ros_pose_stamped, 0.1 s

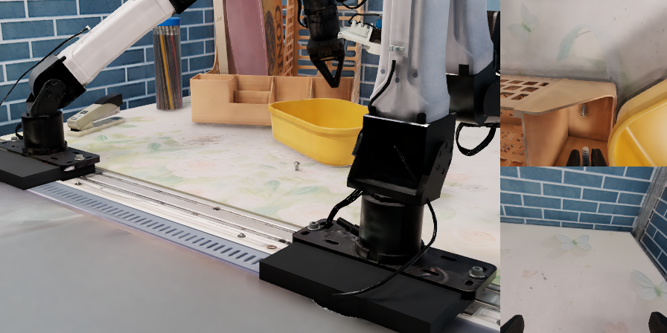R 367 -331 123, 98 -11 -19, -8 -99 15, 94. L 497 70 100, 27 -7 -96, -87 -45 -21, 7. Camera -539 -562 296, 74 60 -30, 63 -78 0
right_pose: {position: {x: 0.3669, y: -0.3307, z: 0.1227}, orientation: {x: 0.770, y: 0.017, z: 0.633, w: 0.083}}
right_gripper: {position: 0.0936}
left_pose: {position: {x: 0.4967, y: 0.0703, z: 0.1001}, orientation: {x: -0.841, y: 0.521, z: -0.137, w: 0.041}}
left_gripper: {position: 0.0070}

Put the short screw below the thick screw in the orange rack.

right_pose: {position: {x: 0.3669, y: -0.3309, z: 0.1230}, orientation: {x: 0.769, y: 0.017, z: 0.633, w: 0.083}}
left_pose: {position: {x: 0.5095, y: 0.0767, z: 0.0769}, orientation: {x: -0.844, y: 0.518, z: -0.131, w: 0.055}}
left_gripper: {position: 0.0000}
